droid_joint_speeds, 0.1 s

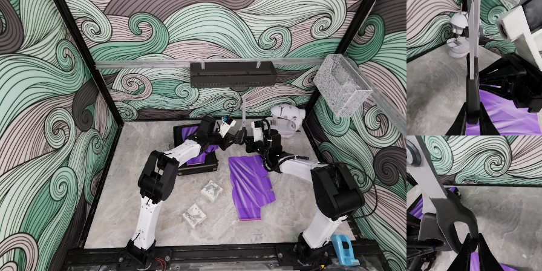R joints 15 103 56 21 -10 12, 477 -142 139, 81 40 -42, 32 -91 -26, 10. L joints -30 126 94 2 38 2, 464 -84 153, 29 -87 -39, -87 -41 27, 16. Camera -116 75 884, 64 -1 -77, -2 -100 -1

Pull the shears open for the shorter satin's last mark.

[0.00, 0.00, 0.00, -0.01, -0.01, 0.02, 1.00, 0.06, 0.15, 1.11, -1.99, -0.04, 0.65, 1.00]
